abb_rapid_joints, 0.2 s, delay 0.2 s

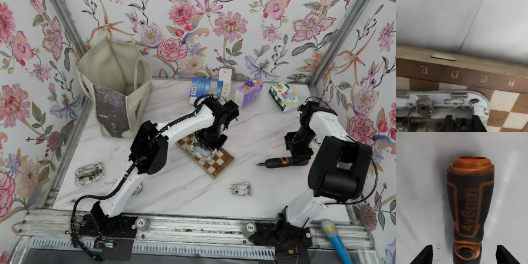R joints -13 98 69 -63 1 68, 284 -372 68, -3 -1 -100, -99 -15 4, 62. L joints -48 139 128 -79 1 -16, 309 -50 57, 0 0 -100, -54 -84 0, 20. Camera -150 -14 859, 55 2 -83, 4 -100 0
T_ROB_R: MoveAbsJ [-13.2,98.2,69.2,-62.6,1.2,68.4], vmax, fine, tool0;
T_ROB_R: g_MoveTo 61.5;
T_ROB_L: MoveAbsJ [-48.5,138.8,127.6,-78.6,0.7,-16.2], vmax, fine, tool0;
T_ROB_L: g_MoveTo 19.7;

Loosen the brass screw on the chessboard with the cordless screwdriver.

T_ROB_R: MoveAbsJ [-13.1,97.0,69.9,-64.8,0.9,68.5], vmax, fine, tool0;
T_ROB_L: MoveAbsJ [-48.5,138.3,127.2,-78.4,0.6,-16.1], vmax, fine, tool0;
T_ROB_L: g_MoveTo 19.1;
